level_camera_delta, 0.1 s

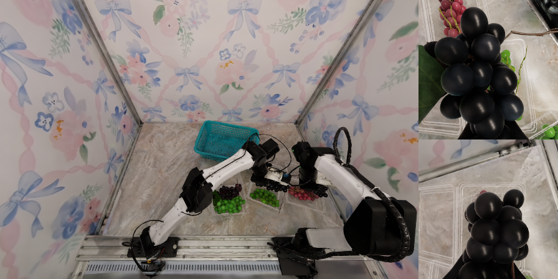R 457 673 270, 42 90 -9, -32 5 -95, 32. L 268 672 287, 47 86 -19, -48 7 -87, 24. Camera 797, 0 78 63, 100 0 0

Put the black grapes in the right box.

R509502485492501495492 L501498492497503499493
